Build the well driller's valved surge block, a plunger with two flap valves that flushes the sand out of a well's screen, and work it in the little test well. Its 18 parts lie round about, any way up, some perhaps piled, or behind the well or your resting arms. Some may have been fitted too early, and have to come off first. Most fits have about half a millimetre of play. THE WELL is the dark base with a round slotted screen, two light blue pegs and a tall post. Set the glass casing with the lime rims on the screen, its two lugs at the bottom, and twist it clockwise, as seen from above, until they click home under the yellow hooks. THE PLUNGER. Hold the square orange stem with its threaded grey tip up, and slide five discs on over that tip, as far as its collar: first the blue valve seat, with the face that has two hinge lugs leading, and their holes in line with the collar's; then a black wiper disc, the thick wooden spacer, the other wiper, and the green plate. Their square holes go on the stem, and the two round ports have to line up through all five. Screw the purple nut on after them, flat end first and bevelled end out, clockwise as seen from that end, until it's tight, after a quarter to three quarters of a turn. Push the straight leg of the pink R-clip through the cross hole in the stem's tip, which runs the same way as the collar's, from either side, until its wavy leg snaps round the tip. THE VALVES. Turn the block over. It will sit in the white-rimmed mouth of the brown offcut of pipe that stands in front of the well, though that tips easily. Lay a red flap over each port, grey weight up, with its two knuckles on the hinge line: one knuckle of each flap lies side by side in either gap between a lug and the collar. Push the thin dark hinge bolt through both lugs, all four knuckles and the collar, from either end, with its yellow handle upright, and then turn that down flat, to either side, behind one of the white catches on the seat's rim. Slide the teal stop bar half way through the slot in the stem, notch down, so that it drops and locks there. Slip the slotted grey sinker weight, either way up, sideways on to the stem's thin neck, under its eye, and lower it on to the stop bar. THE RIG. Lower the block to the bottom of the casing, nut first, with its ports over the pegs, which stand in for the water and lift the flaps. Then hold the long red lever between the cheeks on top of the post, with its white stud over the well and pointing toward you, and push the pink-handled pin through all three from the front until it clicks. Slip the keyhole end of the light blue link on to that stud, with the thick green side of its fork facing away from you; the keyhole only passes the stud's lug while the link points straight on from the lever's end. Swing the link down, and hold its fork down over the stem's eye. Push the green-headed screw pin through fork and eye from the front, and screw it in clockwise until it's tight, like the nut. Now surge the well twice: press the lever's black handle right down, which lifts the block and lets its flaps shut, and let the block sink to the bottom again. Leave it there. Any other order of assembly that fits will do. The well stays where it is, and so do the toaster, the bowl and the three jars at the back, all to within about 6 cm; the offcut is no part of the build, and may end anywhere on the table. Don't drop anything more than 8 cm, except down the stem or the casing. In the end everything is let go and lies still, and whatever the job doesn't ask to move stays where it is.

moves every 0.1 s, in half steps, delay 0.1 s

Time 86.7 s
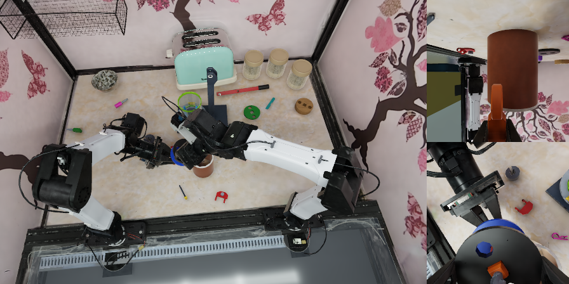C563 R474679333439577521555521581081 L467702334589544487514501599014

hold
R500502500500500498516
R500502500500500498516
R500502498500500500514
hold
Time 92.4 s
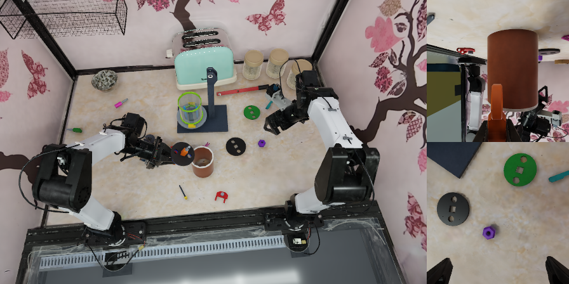C563 R553694368467591526578511562095 L467702334589544487514501599014

R548536539492504494500
R548536537492502494500
R550536539492502494500
R561540548492504492500
R548540533490504493500
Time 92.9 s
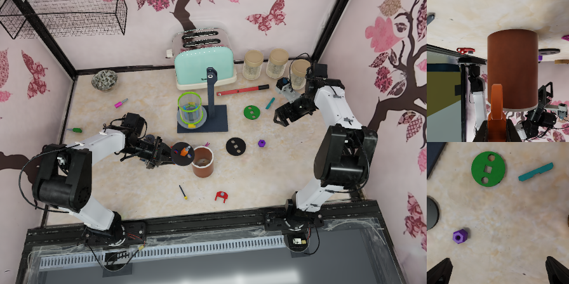C563 R564698379472592526581508558095 L467702334589544487514501599014

R546542533490504493500
R550540537490504493500
R559544545488506493500
R548542529488506495500
R545546525486504495500
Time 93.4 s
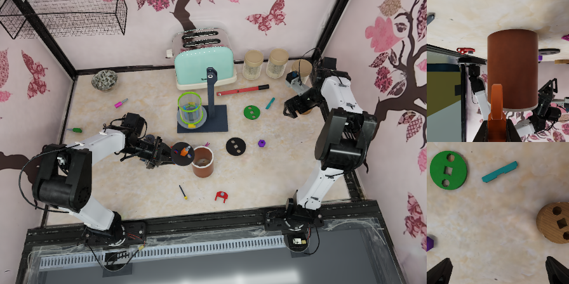C563 R576702389478594527584504554095 L467702334589544487514501599014

R547548525484504495500
R554548535484506495500
R545548521484506497500
R535546510484504499500
R524542507486502499500
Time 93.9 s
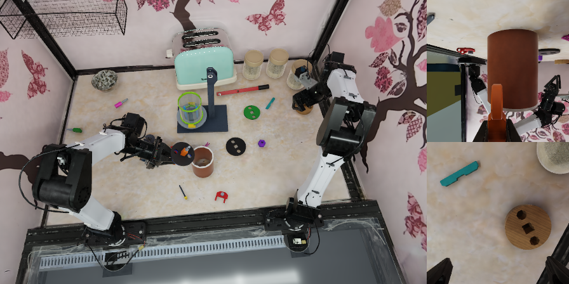C563 R586706398483595526586501550095 L467702334589544487514501599014

R521540511488502499500
R520542507488504501500
R516542503486504501500
R512538499486502501500
R510538499486502503500
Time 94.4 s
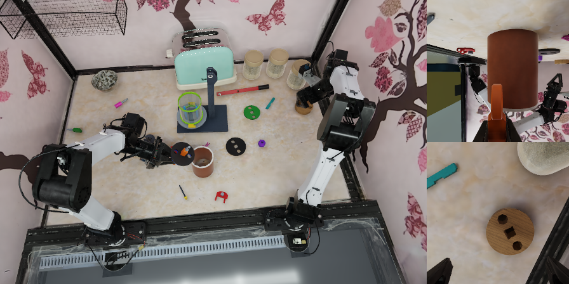C563 R591708403486595526587500549095 L467702334589544487514501599014

R506538494486502503500
R508538494486502503500
R506540492486502503500
R502538492488500503500
R499538488488500503500
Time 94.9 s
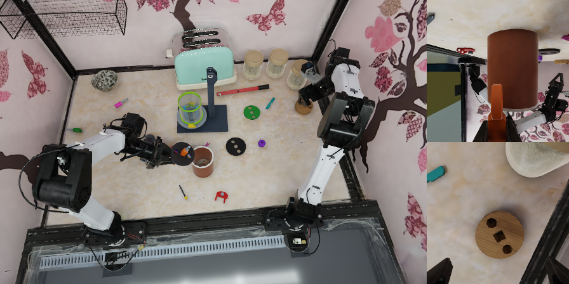C563 R594709406487596526588499548095 L467702334589544487514501599014

R497536486488500503500
R495534486488500503500
R495536486488500503500
R495534486488500503500
R495532486488500503500
R495522490492500504500
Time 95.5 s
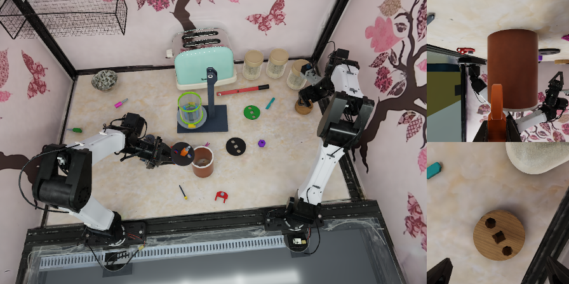C563 R594711405486596524588501548095 L467702334589544487514501599014

R496508494
hold
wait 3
R502516508502502500500
R503532514504502498500
R503534514
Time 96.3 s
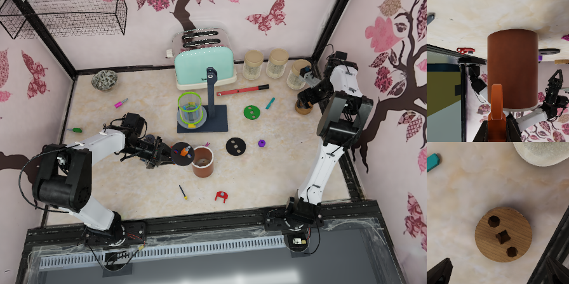C563 R594714405486597522588502548095 L467702334589544487514501599014

R501544512
R501546512502502500500
R501544512
R502534508
R500530508
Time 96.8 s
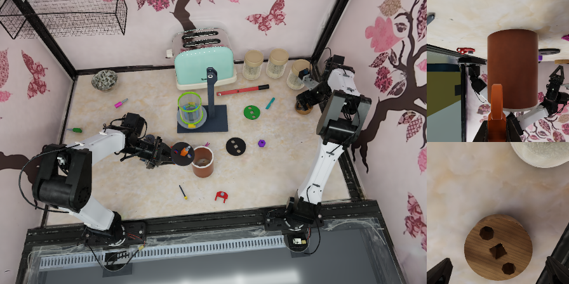C563 R595719406486596522588502548095 L467702334589544487514501599014

R500526506
R498530506
R496534504
R496534502
R498530502
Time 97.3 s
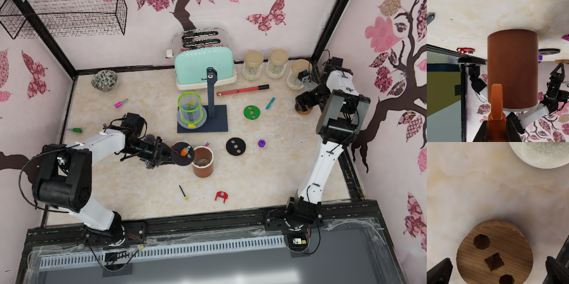C563 R595722407486596523588501548095 L467702334589544487514501599014

R498524502
R498518502
R496516500
R496514498
R496516498
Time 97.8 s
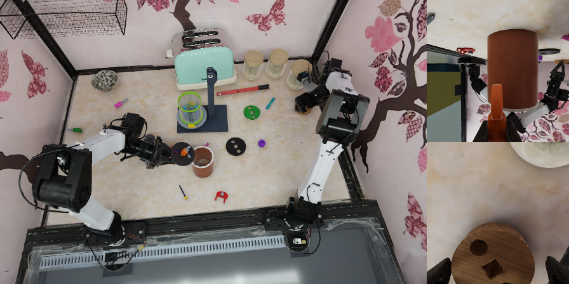C563 R595724408486596524588501548095 L467702334589544487514501599014

R496512498
R498508502500502500460
R498504502500502500460
R498500502500500500460
R498500502500500500460
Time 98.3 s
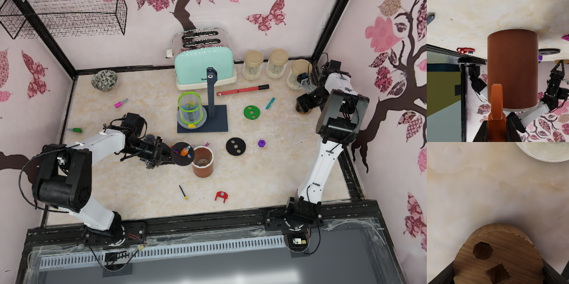C563 R595726407486596523589502546074 L467702334589544487514501599014

R498500502500500500460
R498500502500500500460
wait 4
R498476500
R498452498
R474426493502498500490
R455402487504496498490
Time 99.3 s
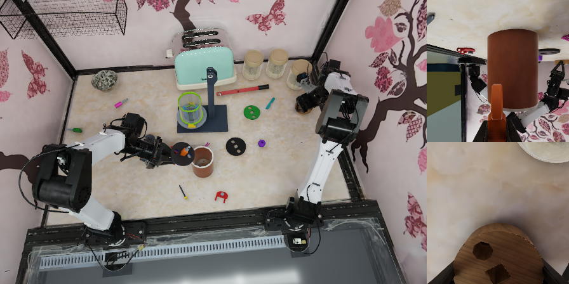C563 R594725407486596522589502546074 L467702334589544487514501599014

R437400476508496498490
R427394472512496499490
R426402466514496499490
R455426477512500499490
R457438478512500501490
